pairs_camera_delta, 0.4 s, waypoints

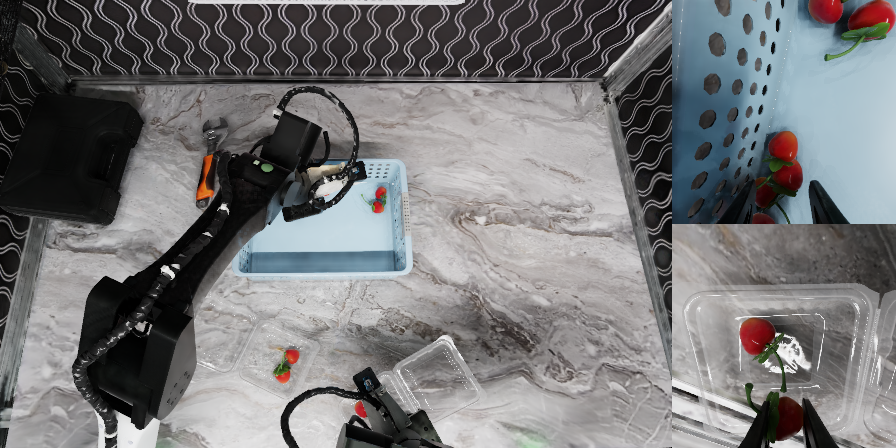R 86 324 665, -7 21 98, 87 -47 16, 23. L -46 -61 787, 23 -2 97, 24 97 -4, 38. Camera 772, 2 -32 -95

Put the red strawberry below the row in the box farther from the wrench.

R: position x=-6 y=+4 z=+18 rotation rx=+0.3 ry=-0.8 rz=-0.3 grip=-5 | L: position x=+0 y=+6 z=+20 rotation rx=-0.1 ry=-0.1 rz=-0.1 grip=+1
